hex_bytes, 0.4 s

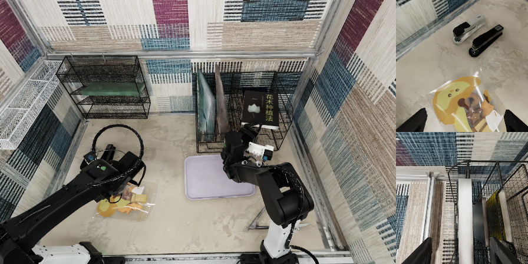R 227 685 568, 71 2 70, -1 100 -1, 63. L -342 714 367, -52 72 46, 68 2 74, 85. Camera 909, -1 77 63, 100 2 0

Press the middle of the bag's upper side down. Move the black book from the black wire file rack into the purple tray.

7CB8028997FF80E7F453D800800800800800800153
